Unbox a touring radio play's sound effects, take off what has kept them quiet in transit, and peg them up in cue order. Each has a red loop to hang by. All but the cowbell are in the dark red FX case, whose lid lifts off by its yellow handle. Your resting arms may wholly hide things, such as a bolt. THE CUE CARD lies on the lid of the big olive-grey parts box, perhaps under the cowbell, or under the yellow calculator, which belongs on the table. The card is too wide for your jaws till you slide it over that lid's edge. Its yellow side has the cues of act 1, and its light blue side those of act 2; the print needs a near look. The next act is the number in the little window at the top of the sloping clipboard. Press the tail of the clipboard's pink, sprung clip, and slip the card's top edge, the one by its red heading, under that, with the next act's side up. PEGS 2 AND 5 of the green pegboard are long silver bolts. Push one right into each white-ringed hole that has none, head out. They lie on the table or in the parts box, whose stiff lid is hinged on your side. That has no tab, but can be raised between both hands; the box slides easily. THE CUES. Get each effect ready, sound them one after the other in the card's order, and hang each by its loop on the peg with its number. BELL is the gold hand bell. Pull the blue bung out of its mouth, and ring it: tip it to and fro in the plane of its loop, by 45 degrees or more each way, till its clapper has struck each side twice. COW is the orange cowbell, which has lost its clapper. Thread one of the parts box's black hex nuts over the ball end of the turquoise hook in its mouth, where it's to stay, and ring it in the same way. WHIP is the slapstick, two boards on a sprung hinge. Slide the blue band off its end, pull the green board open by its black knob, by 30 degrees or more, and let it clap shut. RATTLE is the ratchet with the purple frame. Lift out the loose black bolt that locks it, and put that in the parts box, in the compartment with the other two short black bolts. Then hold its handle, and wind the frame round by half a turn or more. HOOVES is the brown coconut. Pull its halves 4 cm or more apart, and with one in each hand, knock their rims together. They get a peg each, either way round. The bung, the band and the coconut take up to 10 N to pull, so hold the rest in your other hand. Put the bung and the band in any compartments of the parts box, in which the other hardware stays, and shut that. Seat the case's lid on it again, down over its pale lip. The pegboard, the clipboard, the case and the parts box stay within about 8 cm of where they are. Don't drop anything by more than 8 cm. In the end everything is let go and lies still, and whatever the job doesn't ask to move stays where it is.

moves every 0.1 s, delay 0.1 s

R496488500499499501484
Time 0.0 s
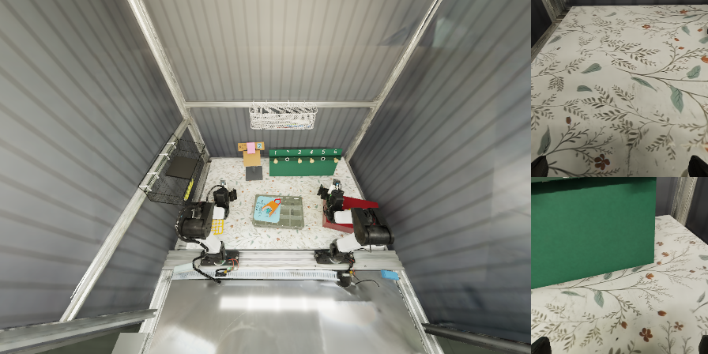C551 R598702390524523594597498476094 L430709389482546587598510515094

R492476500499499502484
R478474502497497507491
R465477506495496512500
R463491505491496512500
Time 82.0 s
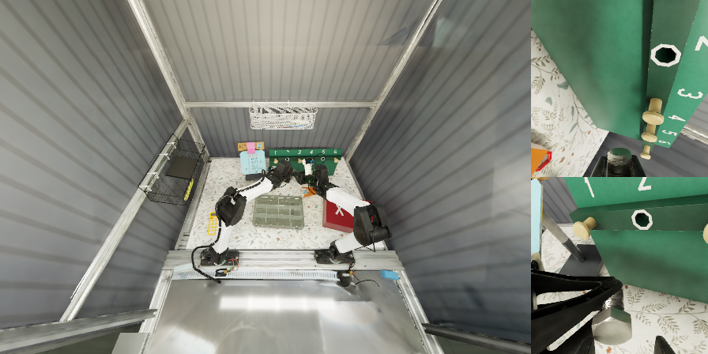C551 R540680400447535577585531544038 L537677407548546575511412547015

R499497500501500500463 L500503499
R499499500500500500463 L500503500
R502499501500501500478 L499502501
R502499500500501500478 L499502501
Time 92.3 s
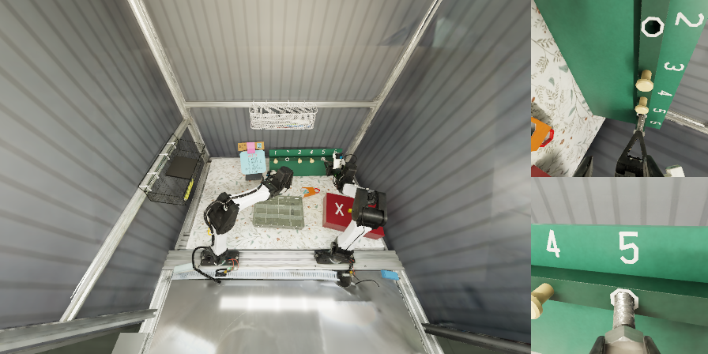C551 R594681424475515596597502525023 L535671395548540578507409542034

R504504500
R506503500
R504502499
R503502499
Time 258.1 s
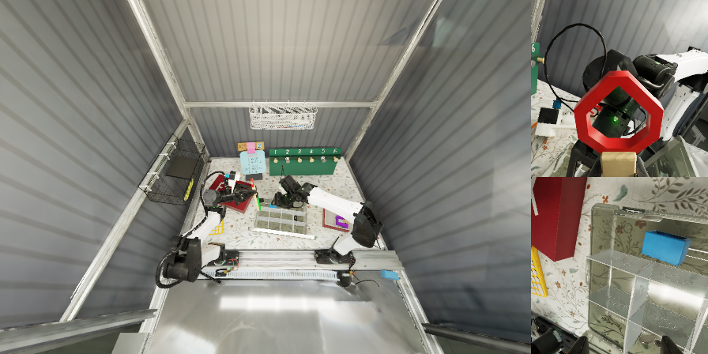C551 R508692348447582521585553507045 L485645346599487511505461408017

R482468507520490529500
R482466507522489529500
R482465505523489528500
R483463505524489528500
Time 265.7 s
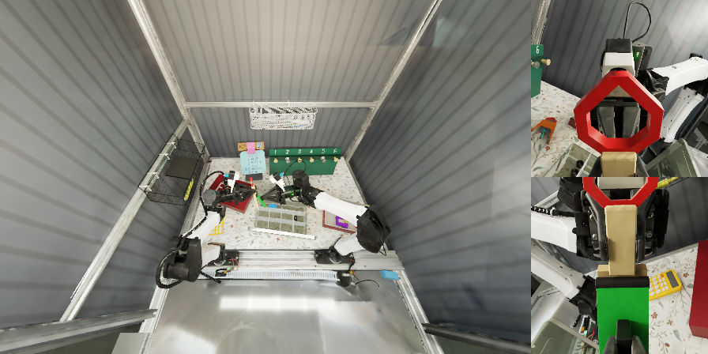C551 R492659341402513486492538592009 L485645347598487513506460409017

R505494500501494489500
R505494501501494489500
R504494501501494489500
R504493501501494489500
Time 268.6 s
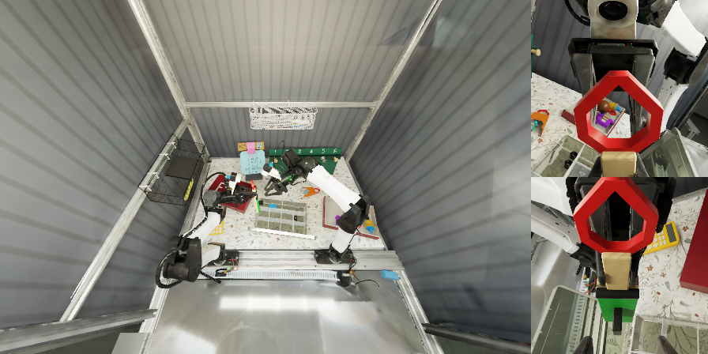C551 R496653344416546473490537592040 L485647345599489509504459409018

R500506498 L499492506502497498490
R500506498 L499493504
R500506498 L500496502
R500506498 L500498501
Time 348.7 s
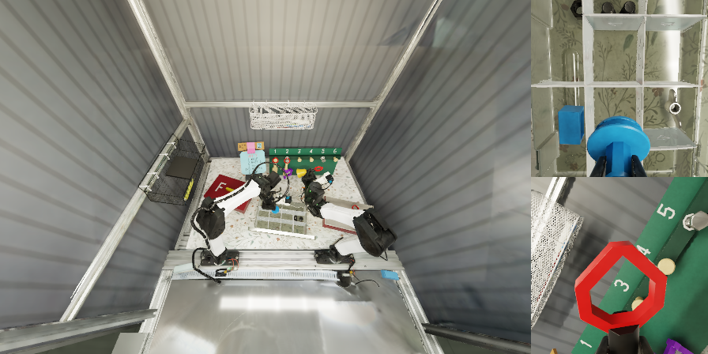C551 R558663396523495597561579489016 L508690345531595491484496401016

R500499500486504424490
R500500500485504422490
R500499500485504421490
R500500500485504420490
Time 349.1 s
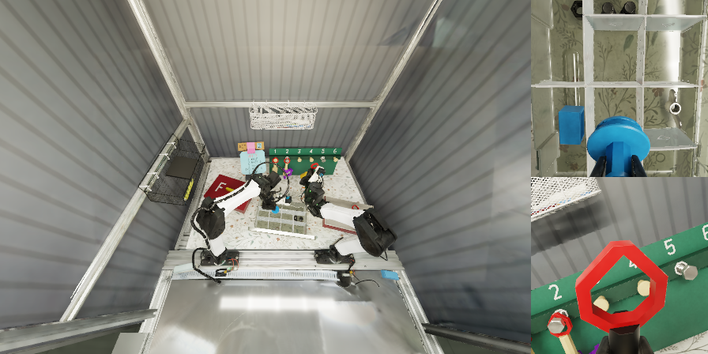C551 R561665396521492598597517481016 L508690345531595491484496401016

R500500500485504420490
R500500500485504420490
R500500500485504420490
R500500500485504421490
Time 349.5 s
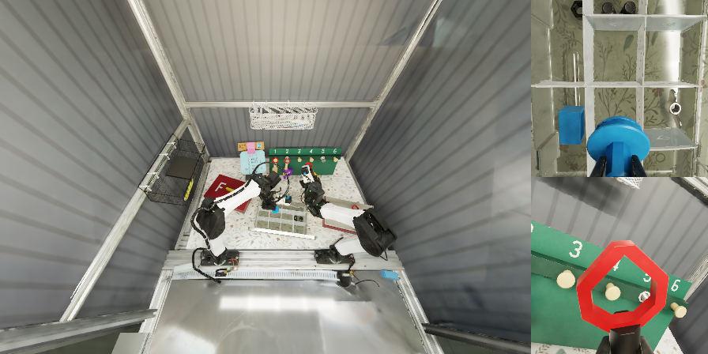C551 R564665395517492598579441482016 L508690345531595491484496401016

R500500500489503443490
R500500500493502465490
R500499500501500505490
R500498500508499537490
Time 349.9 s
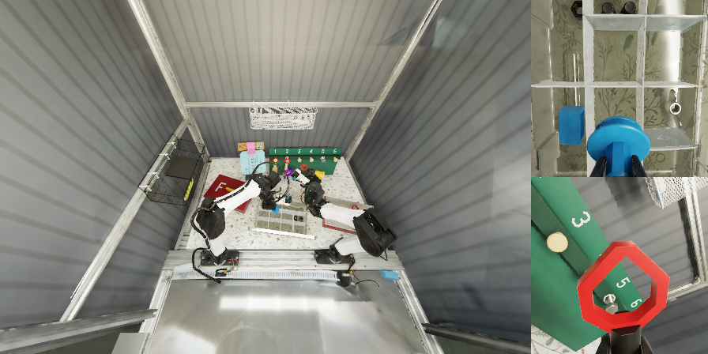C551 R565664395514495599536407490016 L508690345531595491484496401016

R500498500513498561490
R500498500515497573490
R500497500516497580490
R500497500517497583490
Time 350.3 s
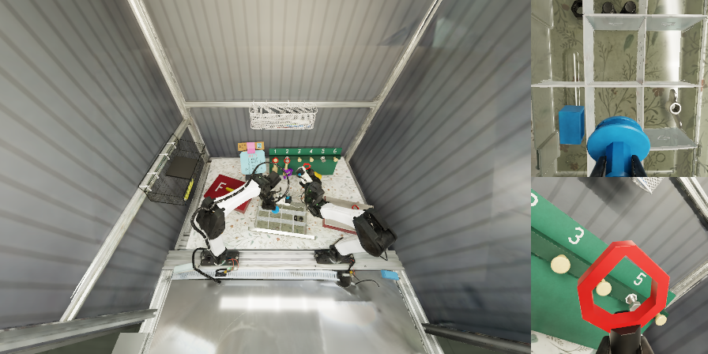C551 R564665395516493598575436483016 L508690345531595491484496401016

R500498500517497584490
R500497500517497585490
R500497500518496585490
R500497500518496585490
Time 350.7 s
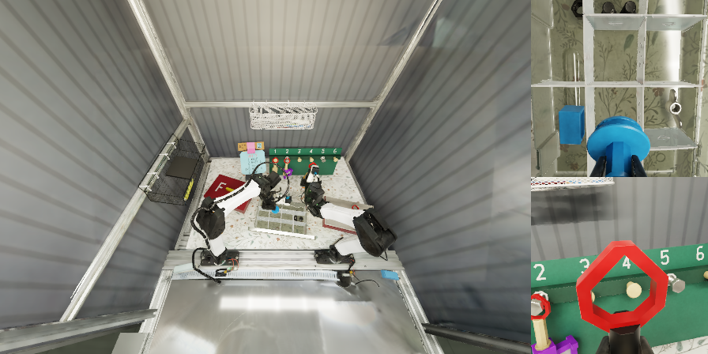C551 R561665396521493598596518481016 L508690345531595491484496401016

R500497500518497585490
R500497500517497585490
R500497500513498563490
R500497500509498541490
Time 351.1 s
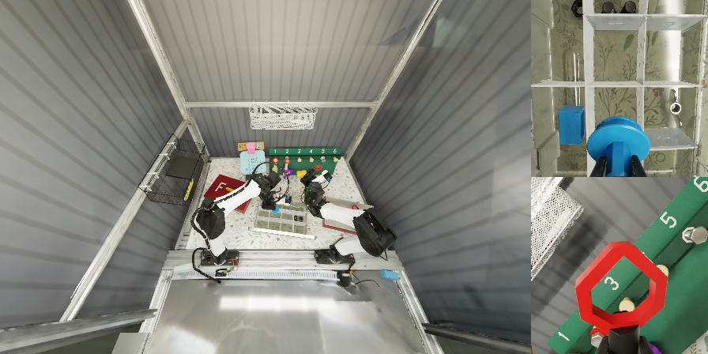C551 R558664396523496597558581489016 L508690345531595491484496401016

R500497500501500500490
R500497500495502468490
R500497500491503445490
R500497500488504432490
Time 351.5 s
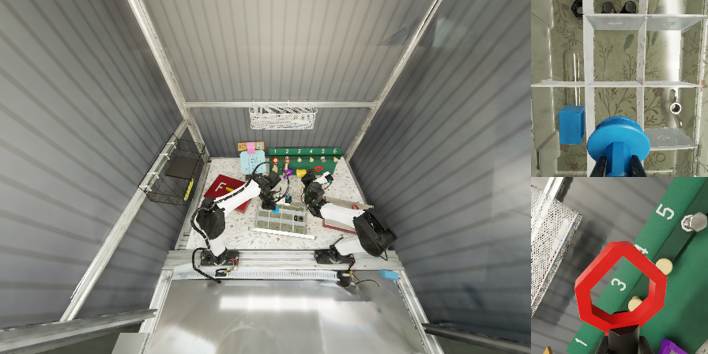C551 R559664396523496597563577488016 L508690345531595491484496401016

R500497500487504426490
R500497500486504423490
R500497500486504422490
R500497500486504421490
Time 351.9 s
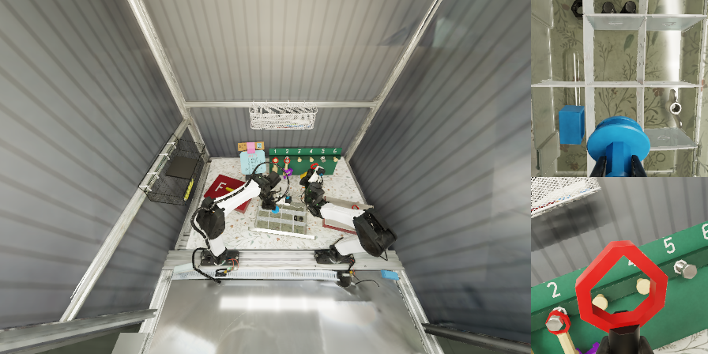C551 R561666395520493598598506480016 L508690345531595491484496401016

R499497500486504421490
R500497500486504421490
R500497500486504421490
R500497500486504421490
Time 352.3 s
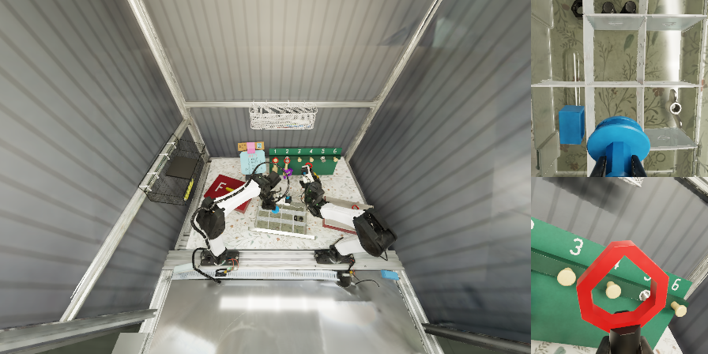C551 R564665395516493598578440483016 L508690345531595491484496401016

R499497500490503444490
R500497500495502466490
R500497500502500507490
R499498500508498538490
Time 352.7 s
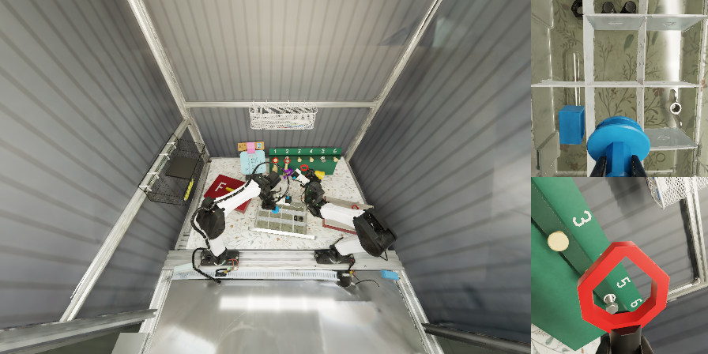C551 R565664395514495599536407490016 L508690345531595491484496401016

R500498500513497561490
R500497500515497573490
R500497500516497580490
R500497500517497583490
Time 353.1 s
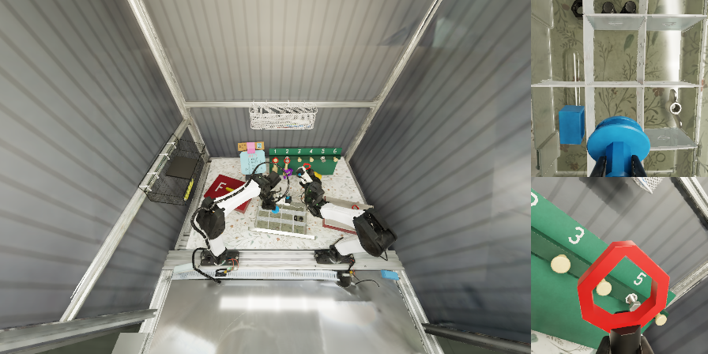C551 R564665395516493598575436483016 L508690345531595491484496401016

R500497500517497584490
R500497500517497585490
R500497500518497585490
R500497500518497585490
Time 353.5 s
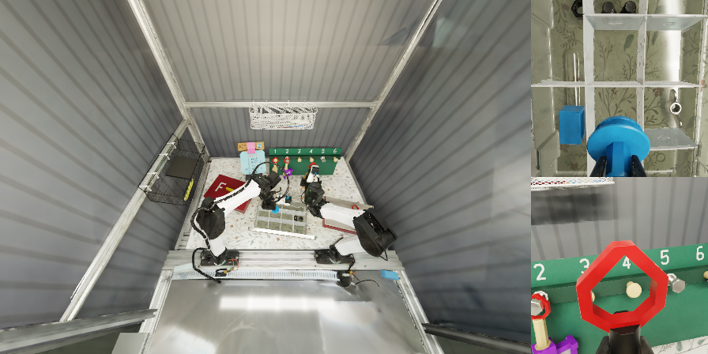C551 R561666395520493598598508480016 L508690345531595491484496401016

R500497500518497585490
R500497500518496586490
R499497500513497563490
R500497500509498541490
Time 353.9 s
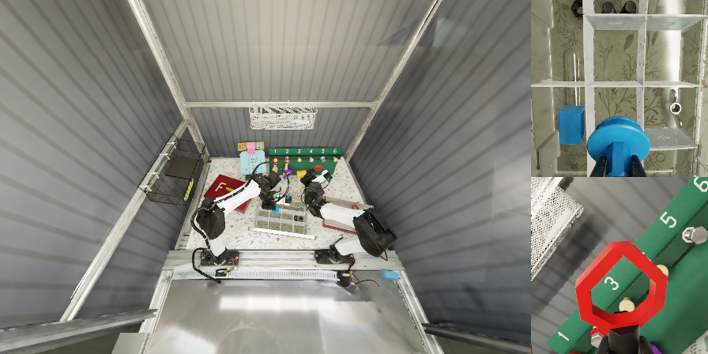C551 R558664396523496597558581489016 L508690345531595491484496401016

R500497500501501500490
R500497500495502468490
R500497500491503445490
R500497500488503432490
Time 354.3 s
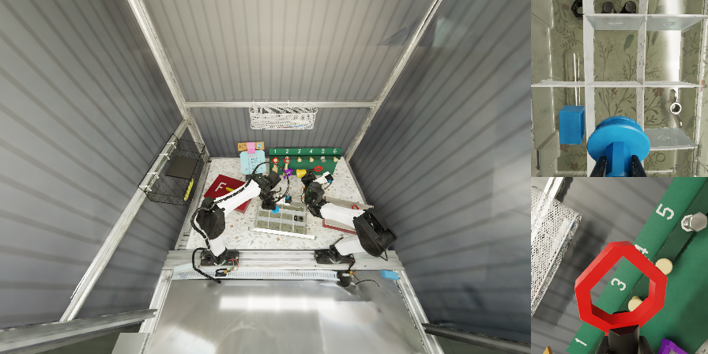C551 R559664396523496597568572487016 L508690345531595491484496401016

R500497500487504426490
R500497500486504423490
R497505510485502444490
R493513521483500466490
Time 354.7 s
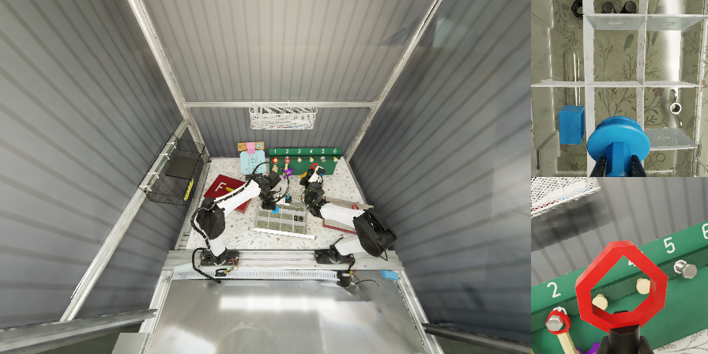C551 R561665396520493598598510480016 L508690345531595491484496401016

R489522531480500483490
R488536536477500491490
R491540529478500494490
R492544528477500497490
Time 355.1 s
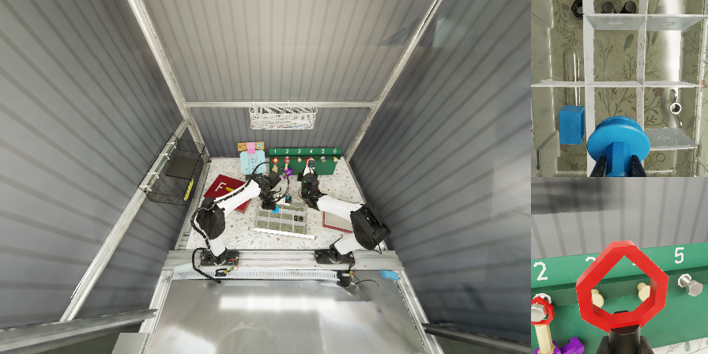C551 R557668405520506598598493481016 L508690345531595491484496401016

R492542528478500499490
R493535525481500501490
R495535521483500501490
R497534517485501501490
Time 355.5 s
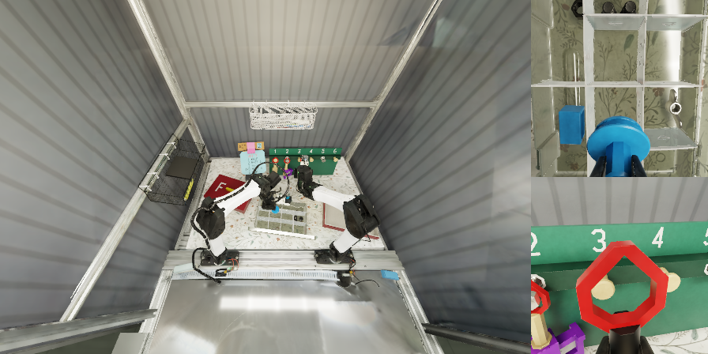C551 R554675412519521596598488483016 L508690345531595491484496401016

R498528514488501501490
R499525513491501501490
R501522512494501502490
R501520513495502502490
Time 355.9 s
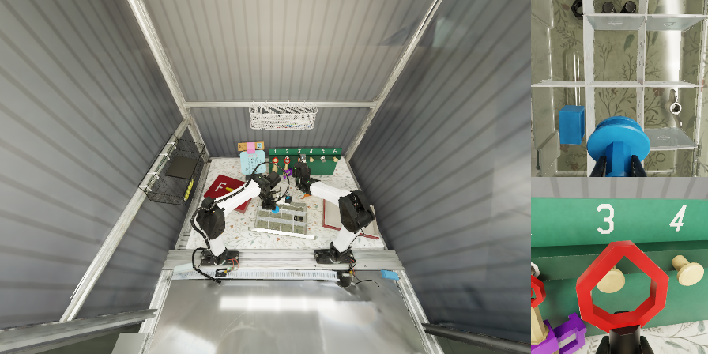C551 R553681416519531593598485485016 L508690345531595491484496401016

R501517510496502502490
R501515509498502502490
R501513509499502502490
R502514511499502502490
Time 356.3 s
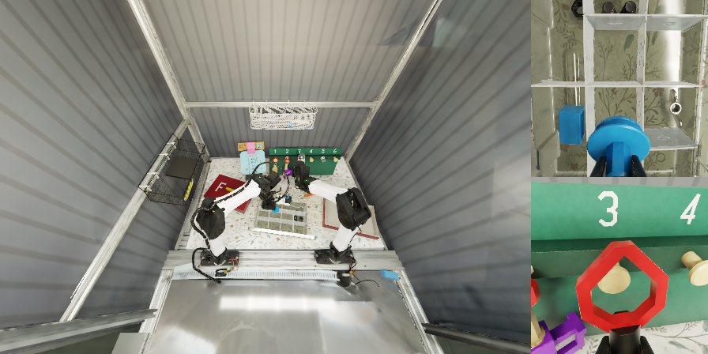C551 R553684418519533592598485486016 L508690345531595491484496401016

R502512512500502502490
R502510512500502503490
R501508510501502503490
R501505508501502503490
